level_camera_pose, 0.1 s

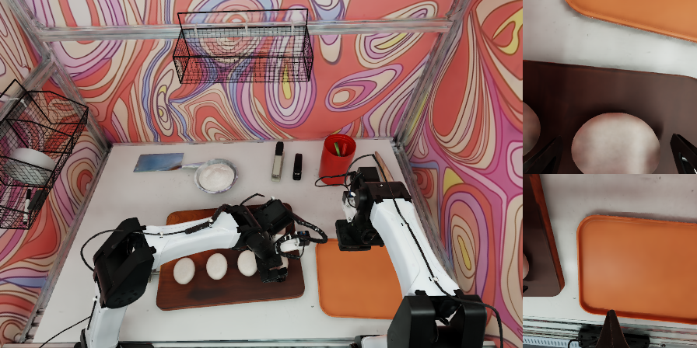R 198 713 338, -6 100 6, 100 5 4, 0. L 12 804 342, 31 95 4, 18 -2 -98, 98. Camera 854, -3 78 63, 100 4 0
R549678335494600506600505504000 L503701336531595504518498402098

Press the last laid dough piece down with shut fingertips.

R543680335494600506600506504000 L496692336532595505518500402098
